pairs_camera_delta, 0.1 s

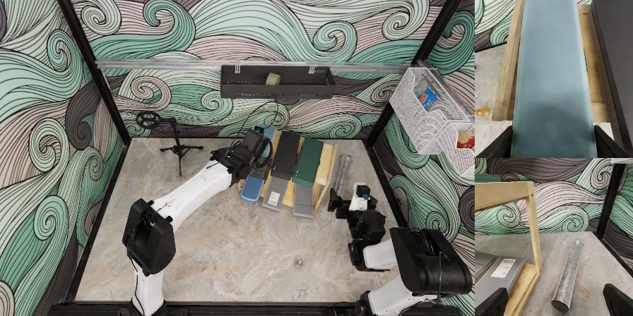R 380 119 902, 5 -69 72, 100 3 -4, 95. L 55 16 861, 23 -3 97, 94 27 -21, 75. Camera 899, 1 -64 -76

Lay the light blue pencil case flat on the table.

L: position x=+0 y=-1 z=-3 rotation rx=+0.0 ry=+0.1 rz=+0.1 grip=-41
